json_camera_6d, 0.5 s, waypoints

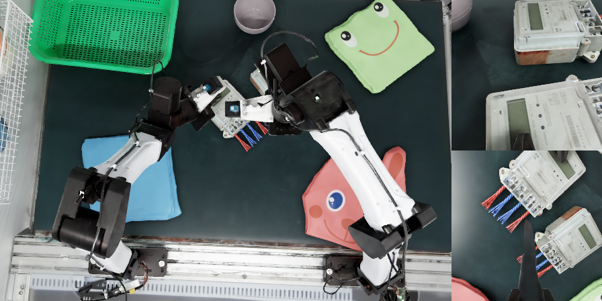R 105 -83 749, -12 -3 99, -1 -100 -3, 18. L -25 -135 903, 69 -38 62, 54 84 -9, 0. Camera 940, 0 -13 -99
{"right": {"position": [0.105, -0.083, 0.749], "rotation": [-0.992, 0.016, -0.122, -0.013, -1.000, -0.028], "gripper": 0.018}, "left": {"position": [-0.025, -0.135, 0.903], "rotation": [0.483, -0.399, -0.780, 0.540, 0.836, -0.094], "gripper": 0.000}}

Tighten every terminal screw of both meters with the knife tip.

{"right": {"position": [0.094, -0.095, 0.745], "rotation": [-0.985, 0.027, -0.170, -0.014, -0.997, -0.077], "gripper": 0.000}, "left": {"position": [-0.027, -0.130, 0.910], "rotation": [0.505, -0.431, -0.748, 0.541, 0.833, -0.115], "gripper": 0.000}}
